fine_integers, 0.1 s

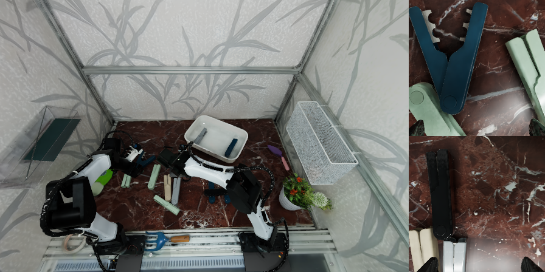R 306 50 109, 44 3 -90, 0 -100 -3, 71. L 337 308 81, 32 -20 -92, -50 -87 2, 91. Camera -108 -38 891, 63 -2 -78, -2 -100 1
30644,5020,10871,-30273,86,-7066,7053,33715,30788,8052,28735,-7594,5636,9059

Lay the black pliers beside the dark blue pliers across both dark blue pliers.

32228,9383,9339,-30583,-601,-7484,7062,36066,32733,9535,28499,-7073,7087,9106
